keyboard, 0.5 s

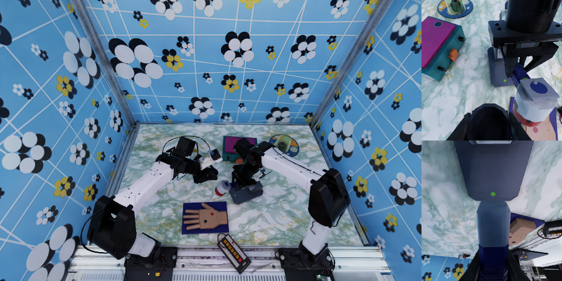R 108 767 375, -36 92 -14, 37 0 -93, 25. L 8 703 405, 73 66 16, 26 -5 -96, 42. Camera 883, 0 77 64, 100 0 0

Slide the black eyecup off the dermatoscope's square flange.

R> d1 f2 w1 x25 L> d16 f50 w16 i1 e4 l6 x42
